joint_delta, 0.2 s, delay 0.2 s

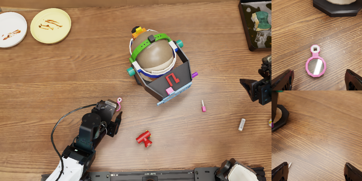R joints -35 70 60 -51 -42 -49, 296 -320 221, 69 33 -65, 43 -90 0, 65. L joints -22 57 5 15 3 3, 246 137 56, 73 -35 -59, -45 -90 -1, 61. Camera 36 34 888, 33 1 -94, -3 -100 -3

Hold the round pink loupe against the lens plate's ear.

R500500500500500500501 L490470481471469474499
